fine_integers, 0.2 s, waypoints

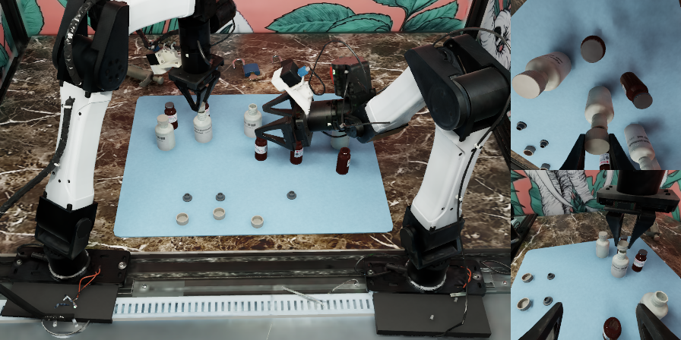R 268 -26 124, 16 95 -27, 98 -17 -2, 69. L 345 111 102, -2 1 -100, 87 -49 -3, 22. Camera -576 -33 862, 69 2 -72, 3 -100 0
26753,-2562,12358,-15593,-12883,-11581,6938,34465,11083,10223,-26915,-15767,221,2194

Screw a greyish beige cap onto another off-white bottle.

26764,-2566,12377,-15574,-12899,-11593,6964,34662,10755,9659,-27008,-15810,161,0
